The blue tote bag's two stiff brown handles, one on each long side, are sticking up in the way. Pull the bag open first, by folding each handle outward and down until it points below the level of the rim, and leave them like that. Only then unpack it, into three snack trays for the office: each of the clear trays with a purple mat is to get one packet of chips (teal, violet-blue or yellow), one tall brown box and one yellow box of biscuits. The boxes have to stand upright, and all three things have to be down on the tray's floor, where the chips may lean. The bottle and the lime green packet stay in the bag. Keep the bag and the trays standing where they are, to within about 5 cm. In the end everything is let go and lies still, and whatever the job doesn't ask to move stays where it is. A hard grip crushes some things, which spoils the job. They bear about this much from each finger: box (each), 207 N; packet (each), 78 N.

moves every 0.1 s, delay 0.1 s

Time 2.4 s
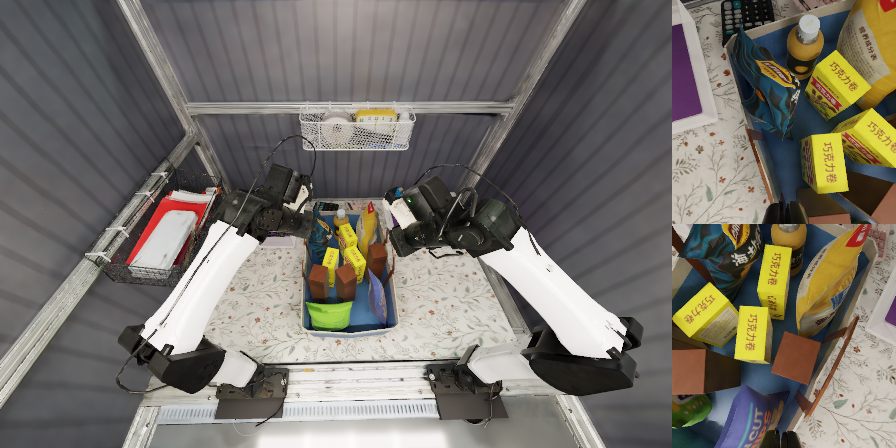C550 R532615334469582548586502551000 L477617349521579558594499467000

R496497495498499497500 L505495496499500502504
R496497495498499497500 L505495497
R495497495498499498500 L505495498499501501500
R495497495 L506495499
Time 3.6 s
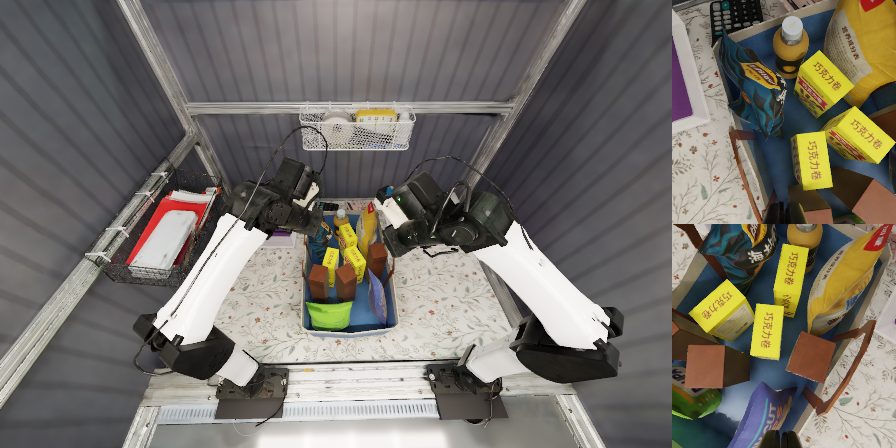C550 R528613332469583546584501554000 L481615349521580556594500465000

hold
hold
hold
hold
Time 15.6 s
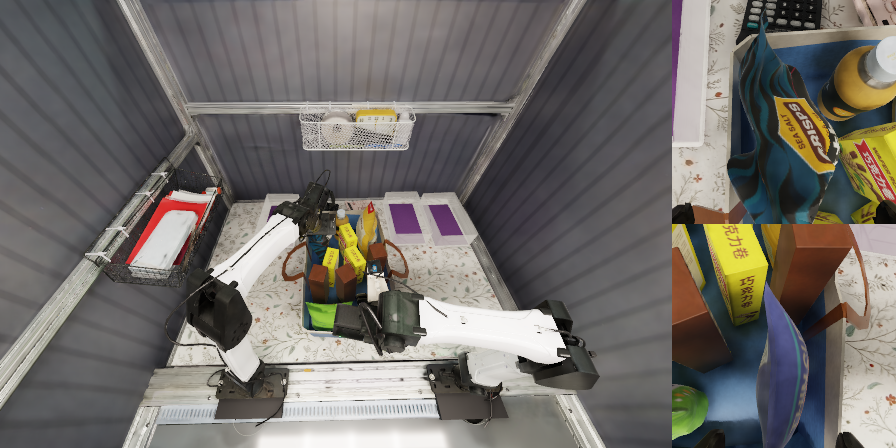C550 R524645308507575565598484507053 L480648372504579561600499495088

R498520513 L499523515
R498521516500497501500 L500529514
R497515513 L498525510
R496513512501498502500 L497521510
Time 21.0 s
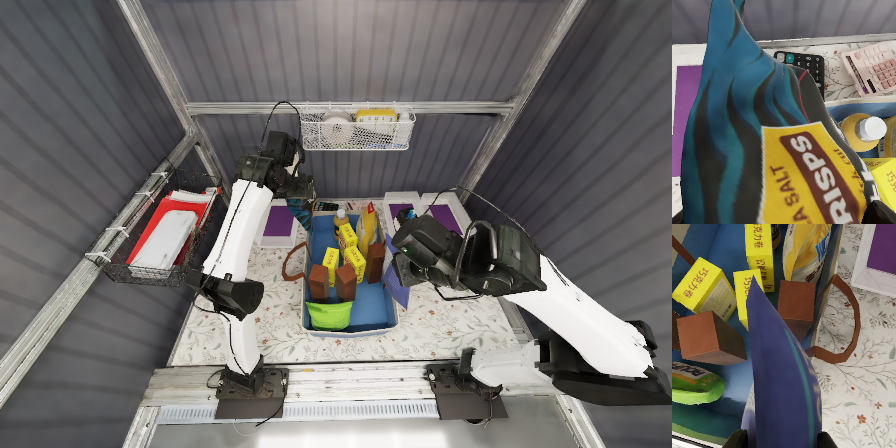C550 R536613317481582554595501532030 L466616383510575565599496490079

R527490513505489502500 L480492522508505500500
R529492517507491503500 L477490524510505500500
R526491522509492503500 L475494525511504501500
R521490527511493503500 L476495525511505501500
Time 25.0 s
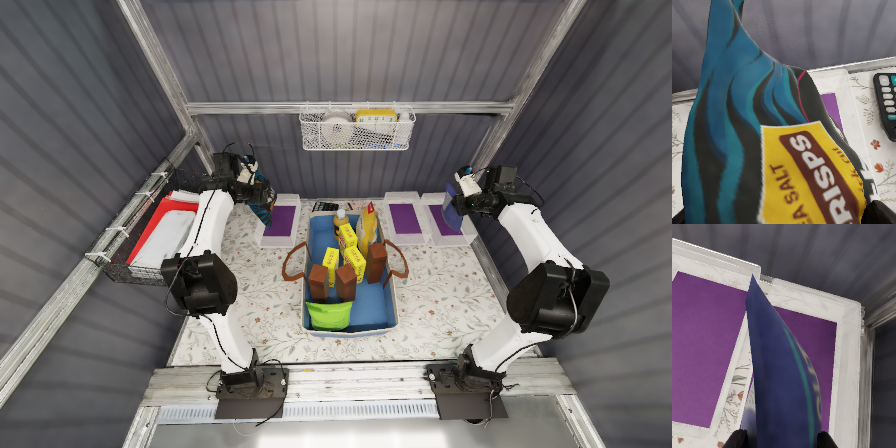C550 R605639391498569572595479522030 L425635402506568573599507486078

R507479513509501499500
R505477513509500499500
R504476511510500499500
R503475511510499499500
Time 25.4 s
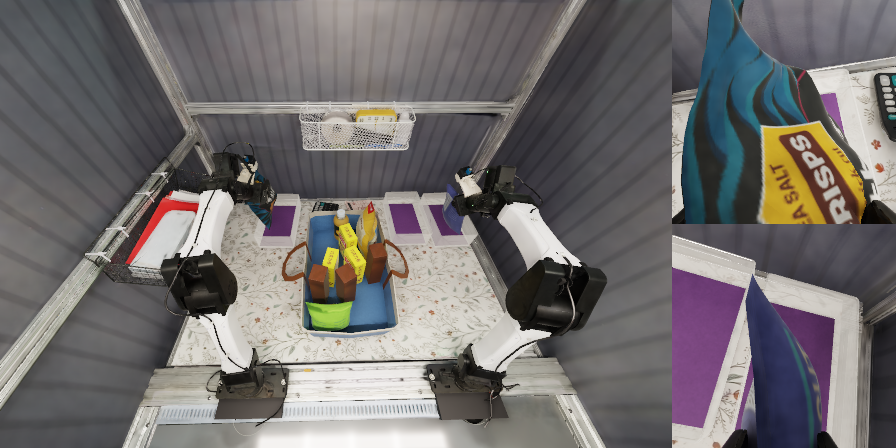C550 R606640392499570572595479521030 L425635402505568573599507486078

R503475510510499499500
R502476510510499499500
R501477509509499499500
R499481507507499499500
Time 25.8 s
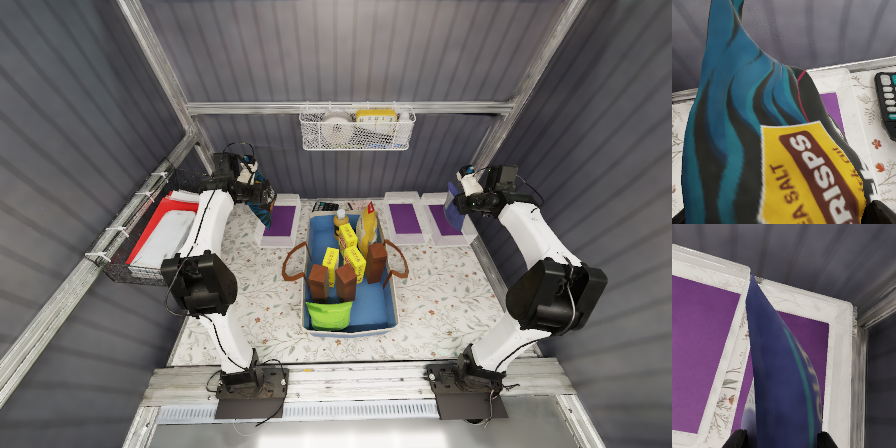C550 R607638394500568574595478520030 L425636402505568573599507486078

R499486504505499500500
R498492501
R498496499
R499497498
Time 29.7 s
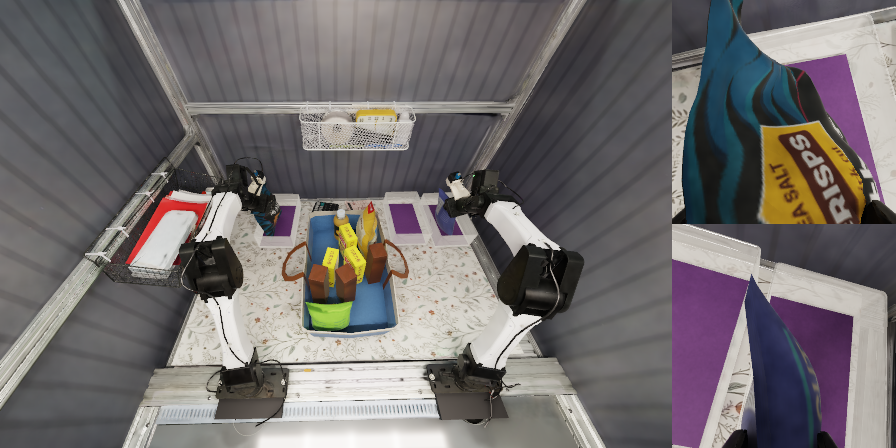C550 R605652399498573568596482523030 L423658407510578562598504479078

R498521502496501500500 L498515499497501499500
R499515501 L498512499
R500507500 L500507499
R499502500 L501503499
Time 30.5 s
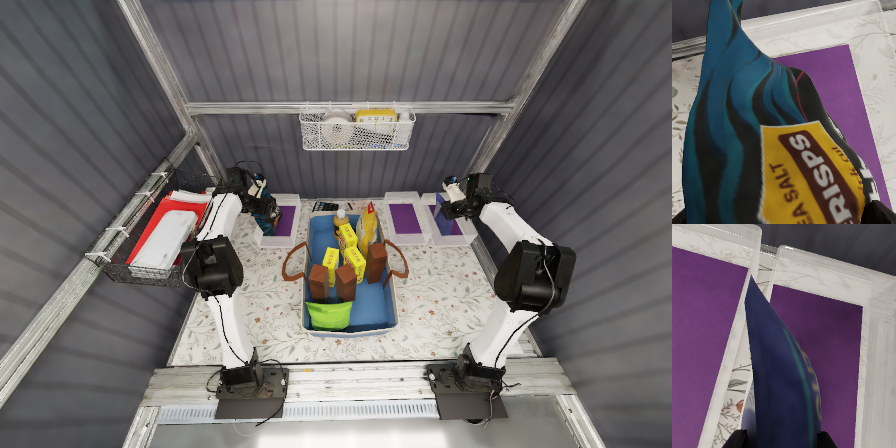C550 R604657399499576565596483522030 L423662407511579560598503478078

hold
hold
hold
hold
R499500499500499501526 L500499500500500500514
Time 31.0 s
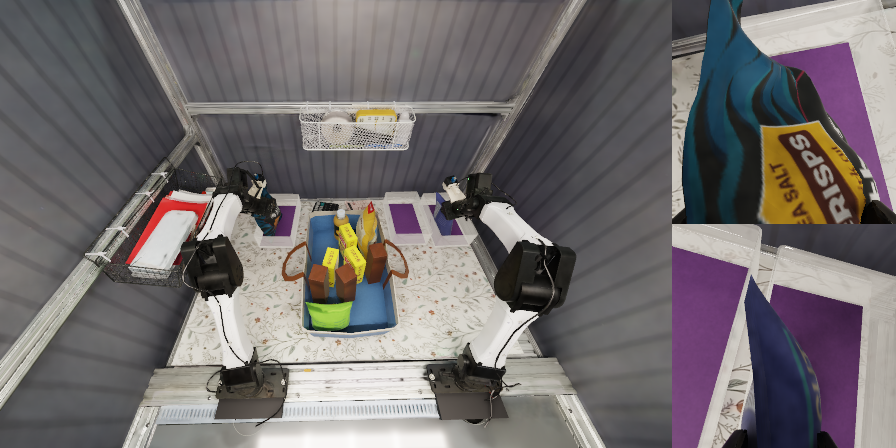C550 R604657399499576565596483522030 L423662407511580559598503478078

R499500499500499501526 L500499500500500500511
R499500499500499501516 L500499500500500500507
R500501498
R500502498
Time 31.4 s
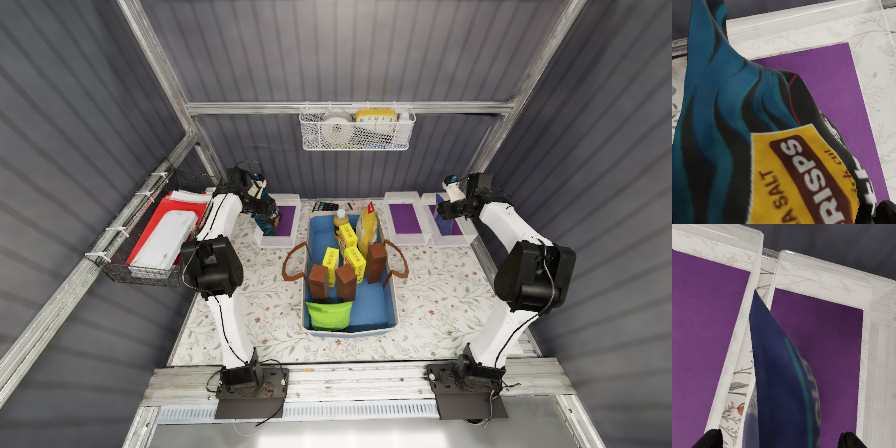C550 R604657400498575566596483522055 L423662407511580559597502478088

R501502498
R501494487497500500500 L499492494
R502485477495501500500 L499485489499500500500
R498473467496501501500 L499474484
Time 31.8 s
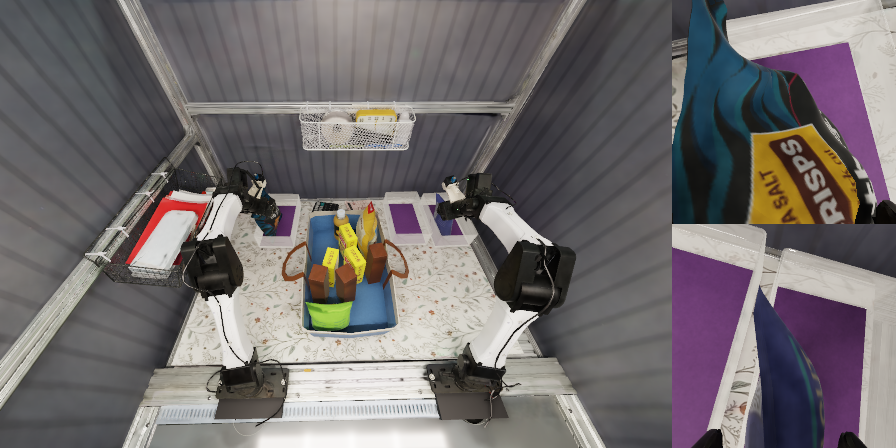C550 R603657399497576565596484523055 L423662407511580559597503478088

R495459462 L500462480500499500500
R488452459501500501516 L508451478503499500500
R483454458503500501516 L515444478506499500500
R474471458501499502508 L519442479508499499500
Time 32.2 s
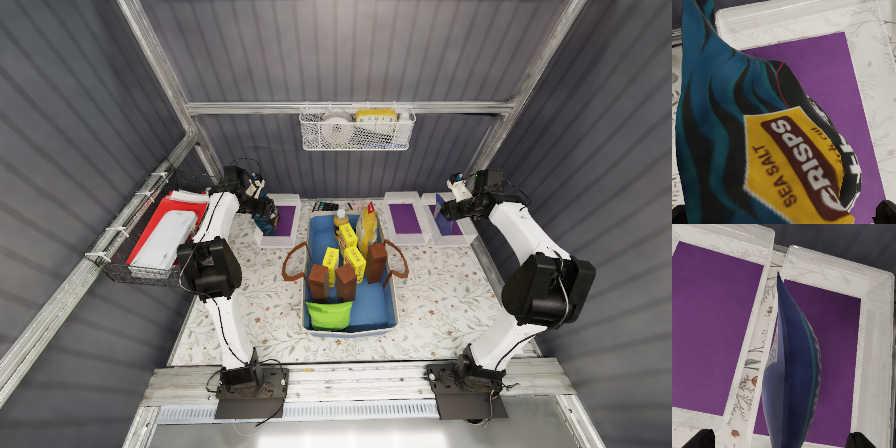C550 R602646390497576565596484523067 L423657403511581558598502478088

R468484460500498503500 L520450478507499498500
R471492467499499503500 L519462480505499498500
R473495468499500503500 L517466479504499497500
R473493469500500502500 L517463478505499497500
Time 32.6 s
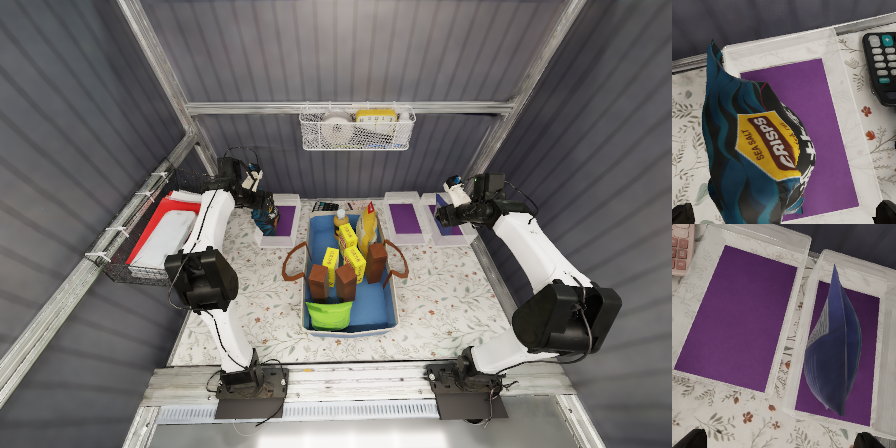C550 R591641379492575566595486527071 L427643399512576564598503478088

R471493468501500502500 L517458477507500497500
R471490468502500502500 L517456478508500497500
R472490469 L515458480508501497500
R474490471502502502500 L513464483506501497500
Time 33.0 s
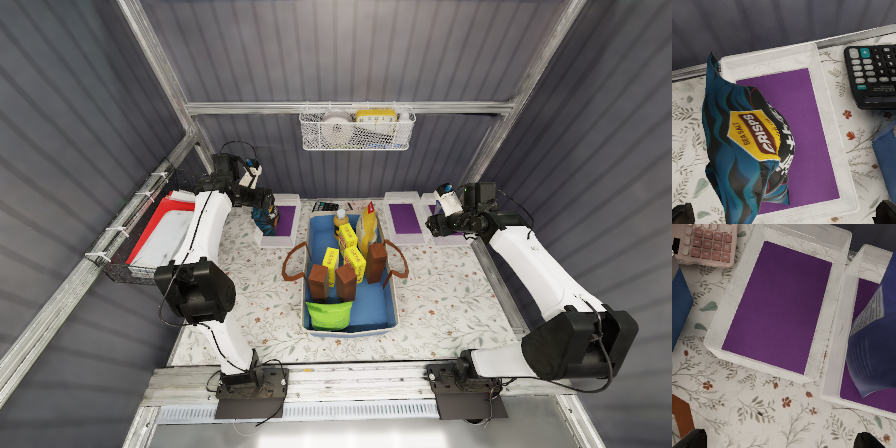C550 R580640369487574566594489531071 L430633394513572568598503478088

R473492471502502502500 L510477487504500497500
R474494470502502502500 L509485490502500497500
R475494472502502502500 L508489492
R475493473502502502500 L507489493
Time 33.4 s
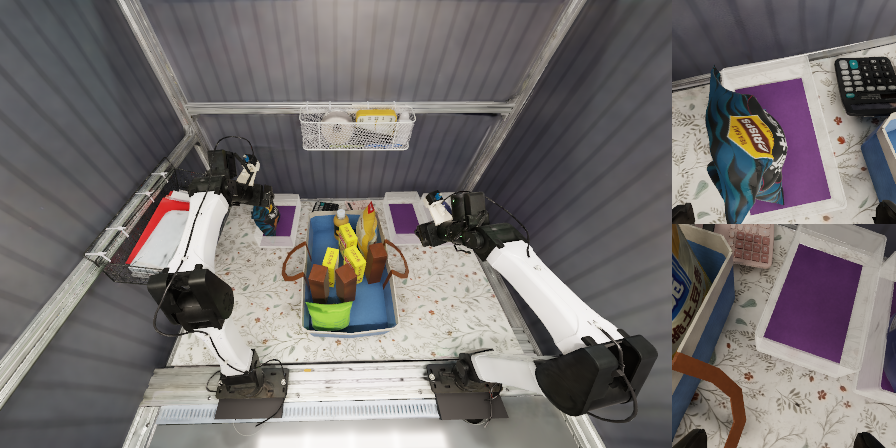C550 R568638359482573566593491535071 L432629392514569571598502478088

R475494474502503502500 L507489493
R475496475502503502500 L506490493
R475497475502503502500 L505490494
R475496476502503502500 L503493496
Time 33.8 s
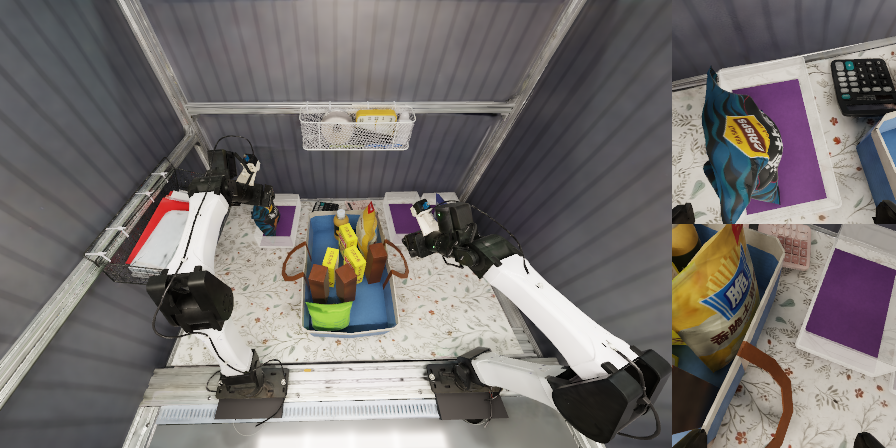C550 R555638350477571566592494539071 L433627391515569571598501478088

R474495476503502502500 L501497498
R474495476503502502500
R475496477503502502500
R475495478503503503500
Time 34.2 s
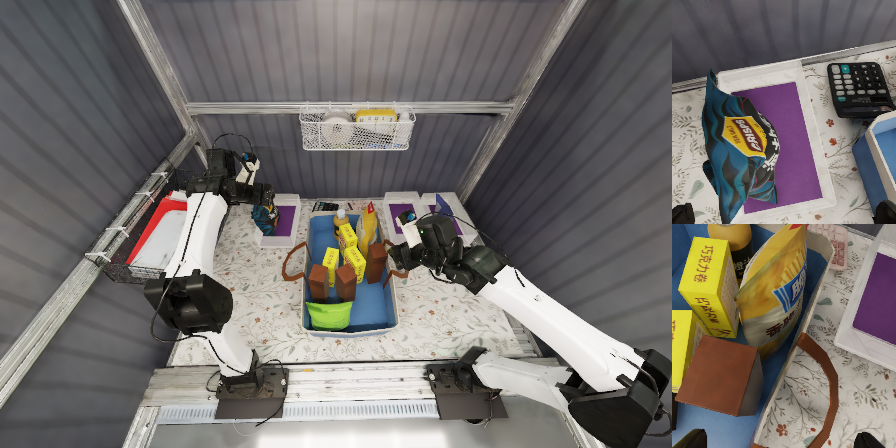C550 R543638341471570566590495544071 L433626390516568572598501478088

R486495486503504502500
R486494487503504502500
R483494485504503503500
R476495480504502503500
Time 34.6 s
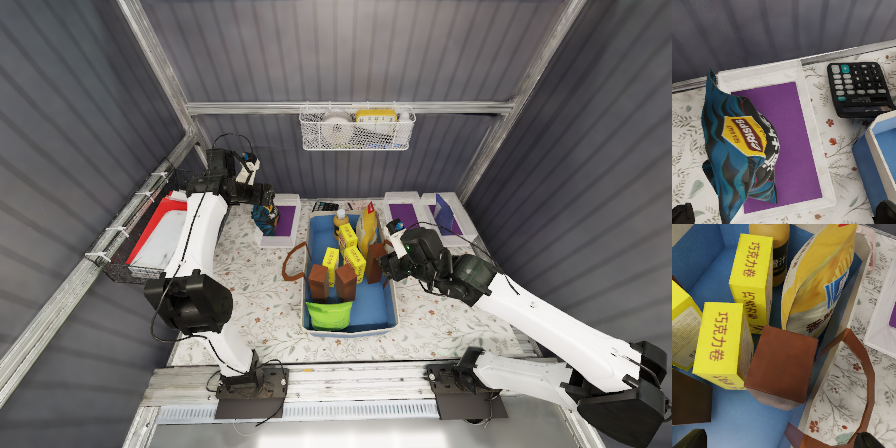C550 R534638334468569565588497547071 L433626390516568572598501478088

R483495486503502502500
R483495489503503503500
R479495488503503503500
R472495483504502503500
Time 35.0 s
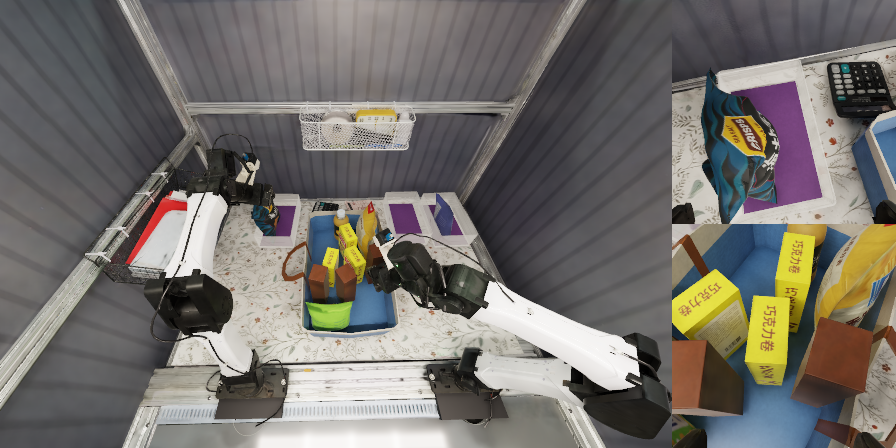C550 R526638326464568564586499550071 L433626390516568572598501478088

R478494489504502503500
R482491495504504504500
R483490498505504504500
R482490497505503504500
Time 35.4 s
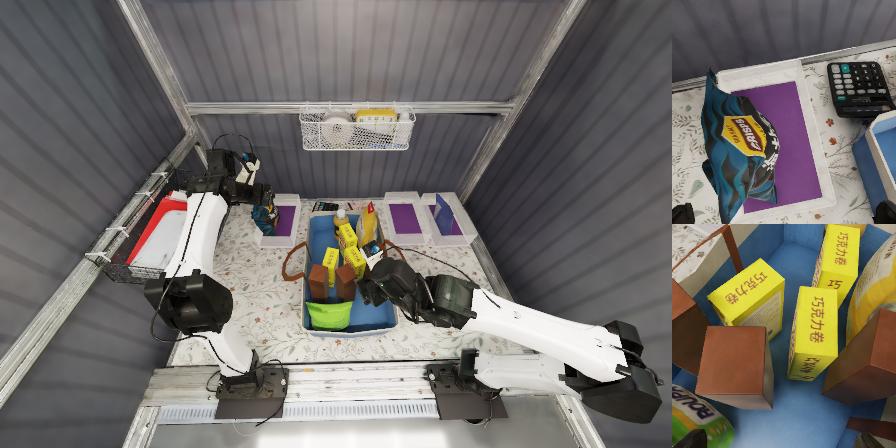C550 R517640320461568562584500554071 L433626390516568572598501478088

R481489497504502504500
R486486500504503505500
R490485504504504504500
R493488505504504504500
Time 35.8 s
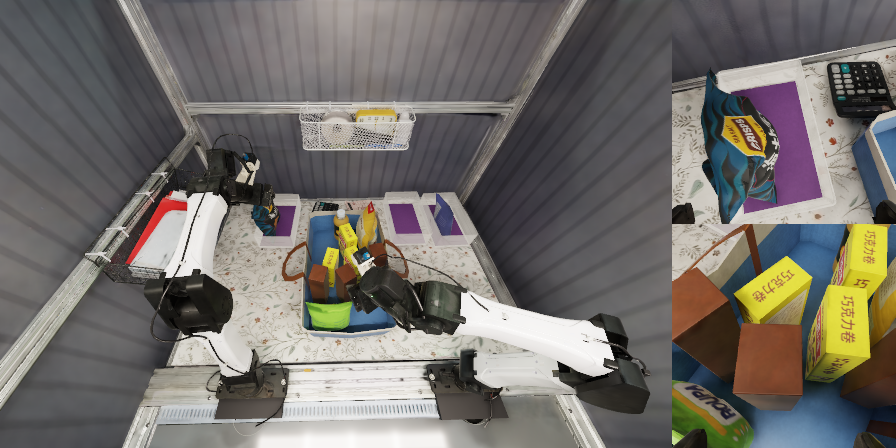C550 R512642316459567561583500556071 L433626390516568572598501478088

R494491507504503503500
R494493507504503502500
R494496507504503501500
R494498506503503500500
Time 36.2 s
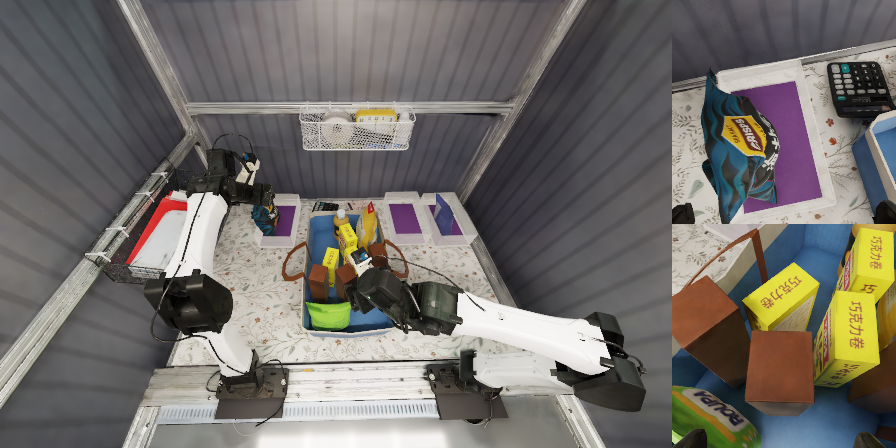C550 R510642316458566562583501556071 L433626390516568572598501478088

R495498506503503501500
R497496506503503501500
R499493506504503501500
R500494505503503501500
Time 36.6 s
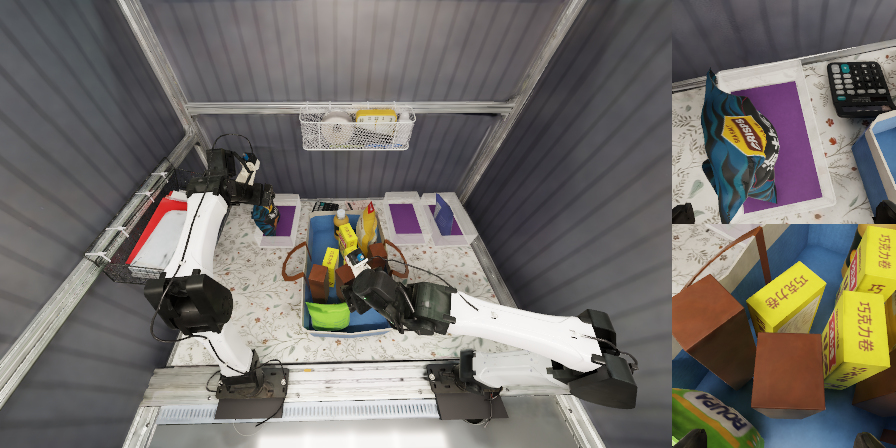C550 R508643317458566562583501556071 L433626390516568572598501478088

R500494505503503501500
R501495505503503500500
R501495505503503500500
R501495505503503500500
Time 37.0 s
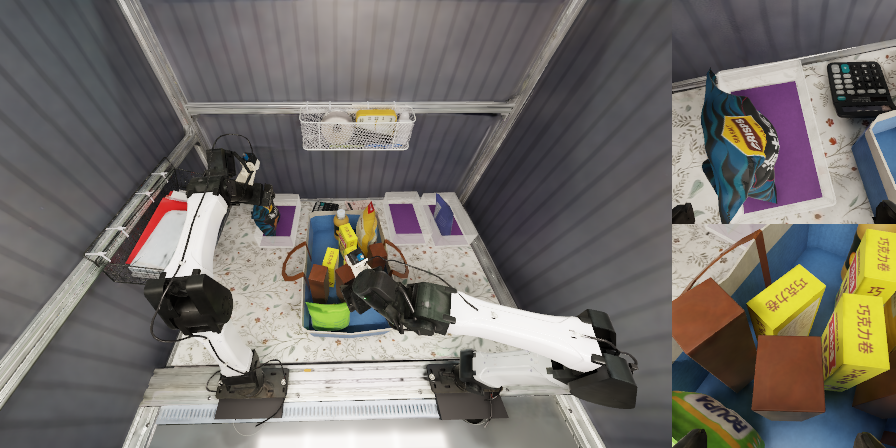C550 R508642317458566562583501555071 L433626390516568572598501478088

R500495504
R499495502
R499495501
R499496501
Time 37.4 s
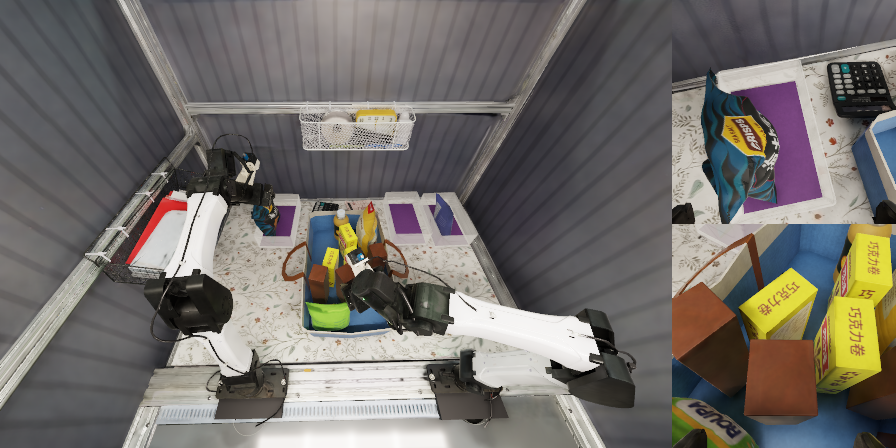C550 R508642318460565565584499553071 L433626390516568572598501478088

R499497501
hold
hold
hold
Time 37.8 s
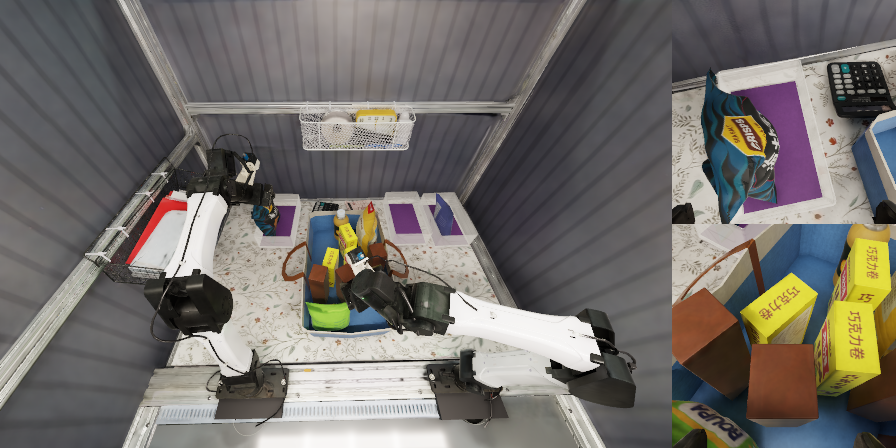C550 R508641318459564565585500553071 L433626390516568572598501478088

hold
R496505505500499501500
R493510511
R490519516
R491526516
R494525511
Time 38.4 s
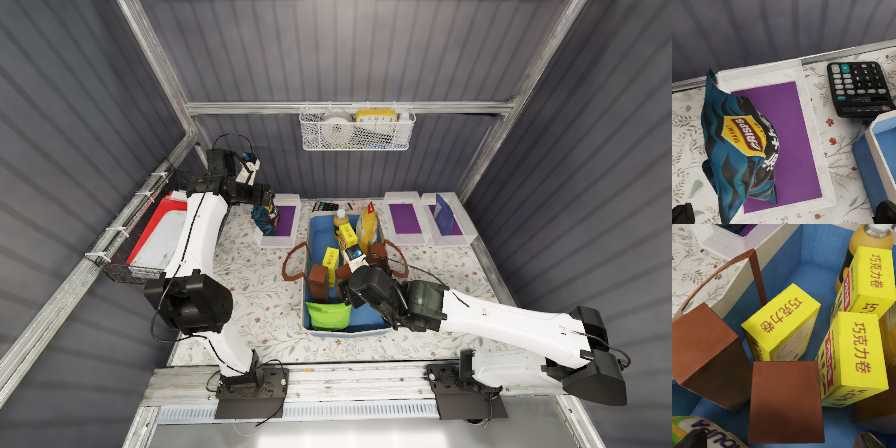C550 R506643321458563566585501552071 L433626390516568572598501478088

R495524507499497499500
R495520507499497499500
R496520507499497499500
R497521506499497498500
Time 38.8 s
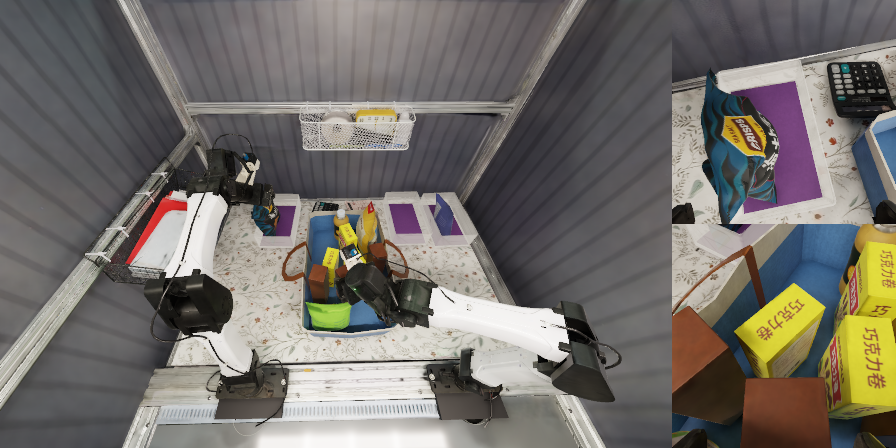C550 R503647325458562566585502552071 L433626390516568572598501478088

R499520503499497497500
R500519502499498497500
R501518502498498497500
R502519503498498497500
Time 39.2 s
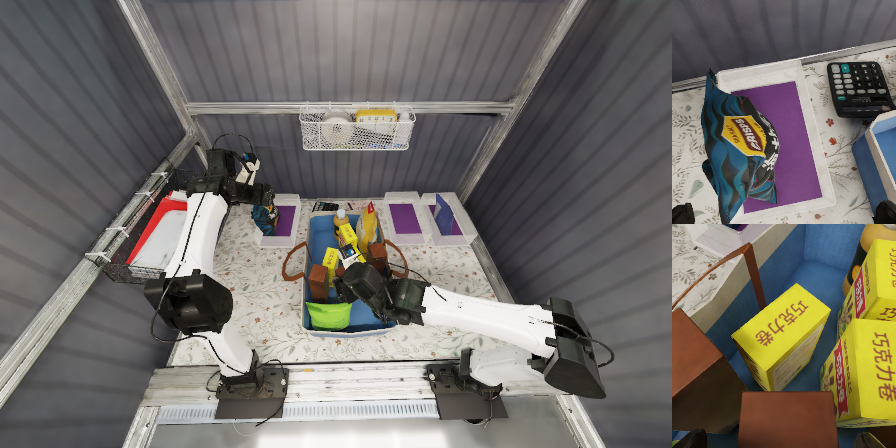C550 R502650326458562566585502553071 L433626390516568572598501478088

R502519503498498497500
R503517501498498497500
R503515499498498497500
R503513498498498497500
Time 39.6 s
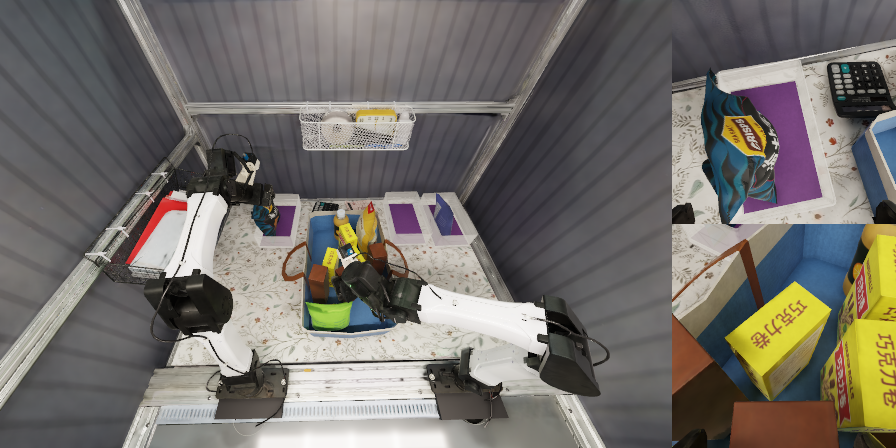C550 R502652328458562566585502553071 L433626390516568572598501478088

R504513498498498497500
R504513498498498497500
R504513498498498497500
R504511498499498497500
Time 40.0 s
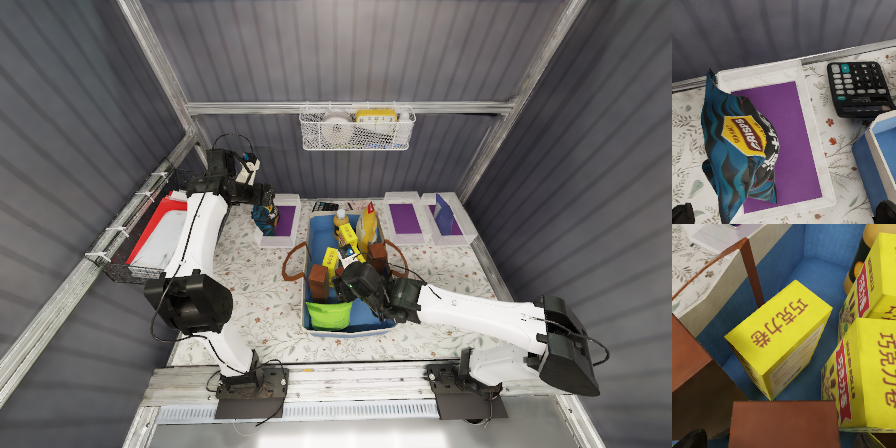C550 R502653328458563565585502553071 L433626390516568572598501478088

R502507498
R500503499
hold
hold
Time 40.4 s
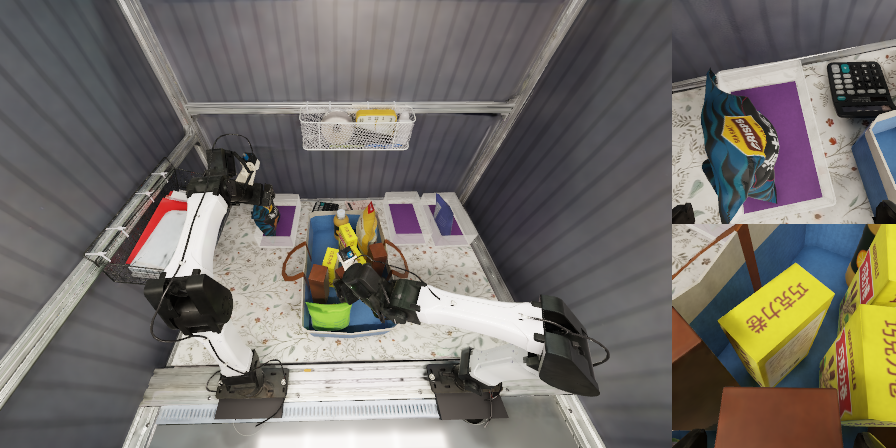C550 R503655327458565564584500554071 L433626390516568572598501478088

hold
hold
R500500500500501500494
R500500500500501500494
R500499500500501500488
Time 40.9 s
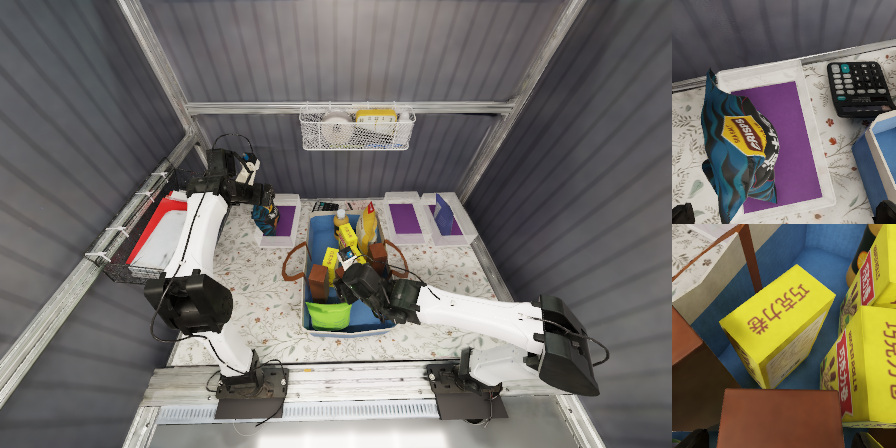C550 R503656327458564564584500555067 L433626390516568572598501478088

R501499500500501500488
R501499500500501500488
R501499501500501500488
R501499501500501500488
